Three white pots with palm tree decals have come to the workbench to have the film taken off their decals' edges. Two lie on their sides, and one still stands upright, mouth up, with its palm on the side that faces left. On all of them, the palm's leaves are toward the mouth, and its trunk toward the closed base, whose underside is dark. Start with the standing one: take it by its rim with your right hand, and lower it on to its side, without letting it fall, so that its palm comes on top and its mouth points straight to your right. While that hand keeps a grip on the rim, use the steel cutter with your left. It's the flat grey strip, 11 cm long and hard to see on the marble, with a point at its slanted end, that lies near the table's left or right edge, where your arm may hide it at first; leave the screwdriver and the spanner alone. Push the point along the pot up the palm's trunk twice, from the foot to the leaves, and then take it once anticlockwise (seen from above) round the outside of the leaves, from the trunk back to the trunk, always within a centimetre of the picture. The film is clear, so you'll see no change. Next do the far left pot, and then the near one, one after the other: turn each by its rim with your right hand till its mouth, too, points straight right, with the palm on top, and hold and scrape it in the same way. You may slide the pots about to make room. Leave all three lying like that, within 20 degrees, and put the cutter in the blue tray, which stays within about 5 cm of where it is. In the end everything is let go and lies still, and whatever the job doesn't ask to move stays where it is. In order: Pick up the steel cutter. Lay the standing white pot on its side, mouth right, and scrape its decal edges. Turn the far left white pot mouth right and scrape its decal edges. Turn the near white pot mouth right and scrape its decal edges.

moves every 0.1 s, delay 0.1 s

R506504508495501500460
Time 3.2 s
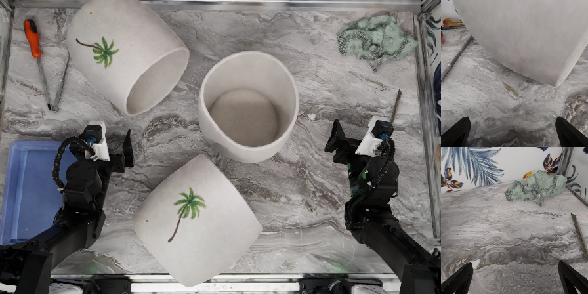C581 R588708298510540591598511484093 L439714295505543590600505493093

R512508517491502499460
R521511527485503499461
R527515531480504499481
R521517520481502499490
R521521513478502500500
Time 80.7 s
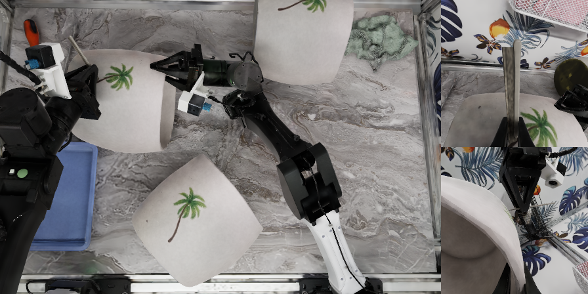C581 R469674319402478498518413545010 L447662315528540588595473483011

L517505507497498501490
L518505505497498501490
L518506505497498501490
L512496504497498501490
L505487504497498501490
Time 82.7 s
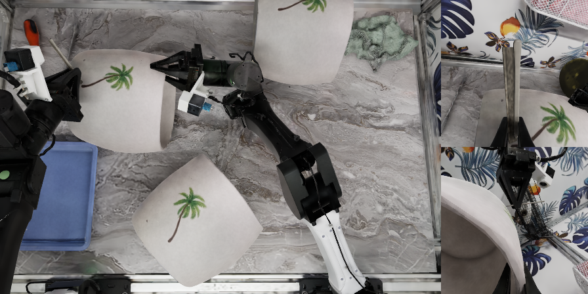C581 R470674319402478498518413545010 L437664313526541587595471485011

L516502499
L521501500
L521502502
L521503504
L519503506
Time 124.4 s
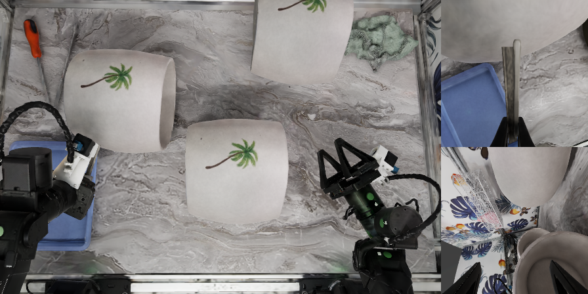C581 R561677279450505586484598485075 L436687262511593535591504458011

R499496500 L461532472479497508490
R500497501 L461532471479498507490
L462531469479498506490
L462530468479498506490
L464529468479499505490
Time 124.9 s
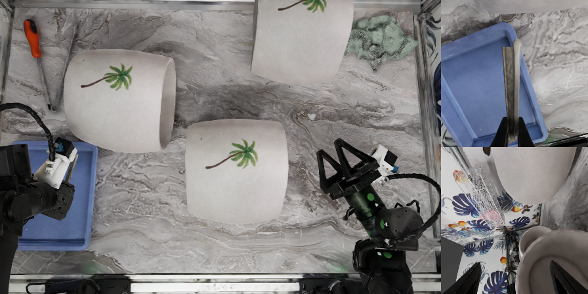C581 R560675279449503586483598486075 L419698256501599516594504466011

L464529468478500505490
L465529467478500504490
L466528467478500503490
L478531472483501502490
L489532479488503501490
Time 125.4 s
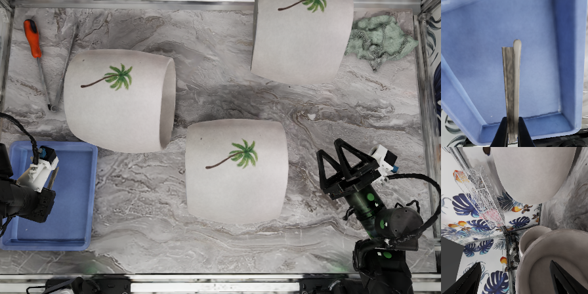C581 R560675279449503586483598486075 L406708250496600498595503471011

L499531483491503500490
L500526488494502499490
L499522490495502499490
L500518490495501499490
L501516489494501499490
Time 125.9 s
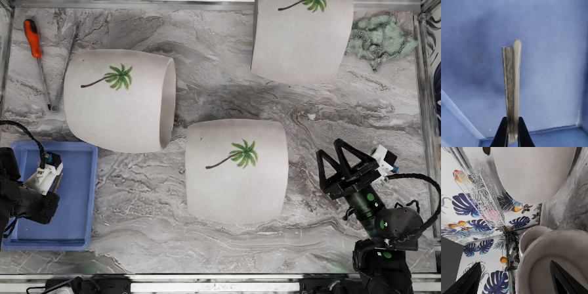C581 R560675279448503586483598486075 L404718249495600495595503468011

L501514487494501499490
L502514486493501499490
L502513485493501499490
L502513485493501498490
L503511485493501498490
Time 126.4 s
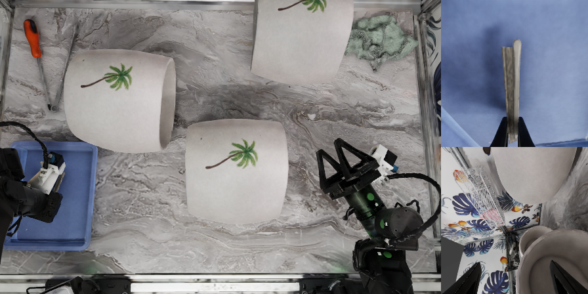C581 R560675279448503586483598487075 L403722250494600496595504468011

L503508485492501498490
L503506484492500498490
L503505484492500498490
L503504484492500498490
L504504483492500498490
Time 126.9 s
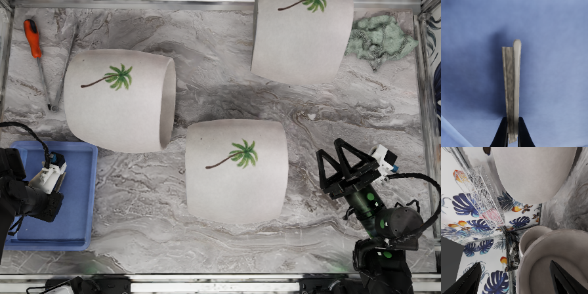C581 R560675279448503586483598487075 L403723250494600496595504468011

L504503484493500498490
L503502486494500499490
L502501491496500499490
L501500495
L501500498
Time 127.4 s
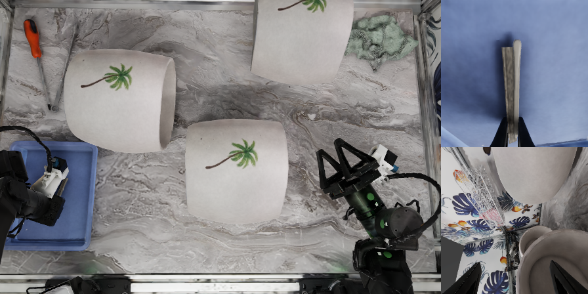C581 R560675279448503586483598487075 L404724246495599490595501468011

hold
hold
hold
L500500501500500500522
L500500501500500500522
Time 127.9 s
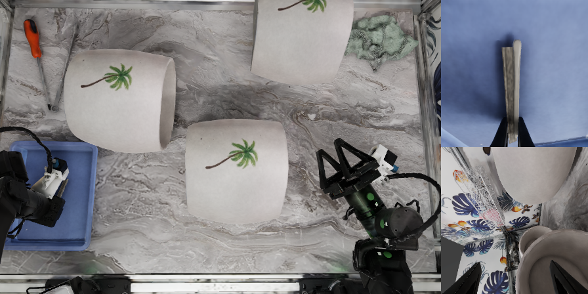C581 R560675279448503586483598487075 L404724246496599489595501468014

L500490501500500500520
L500480501
L499463502
L498448504
L499445503503500501500
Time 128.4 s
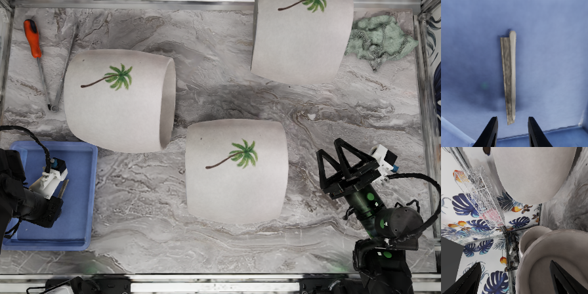C581 R560675279449503586483598487075 L404719245496599487595499468034

L501449498
L502468494
L502482494
L502491495
L500492499
